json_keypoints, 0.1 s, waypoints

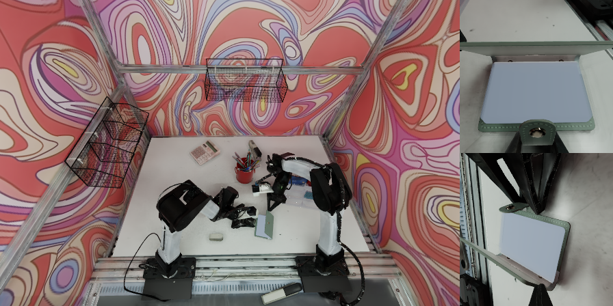R 221 -121 63, -57 31 -76, 80 -3 -60, 0. L 174 -40 13, -22 -84 -50, -97 23 4, 21. Camera -124 74 888, 63 -1 -77, -2 -100 1
{"right": {"points": [288.9, -158.8, 154.2, 212.9, -121.0, 68.7, 228.9, -121.6, 56.6]}, "left": {"points": [200.1, 60.5, 72.6, 154.4, -35.9, 13.9, 194.1, -45.1, 12.3]}}

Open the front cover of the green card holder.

{"right": {"points": [274.0, -176.6, 165.8, 208.5, -152.4, 67.7, 226.1, -155.0, 57.4]}, "left": {"points": [201.7, 60.4, 73.9, 164.9, -38.0, 13.5, 198.2, -44.1, 12.6]}}
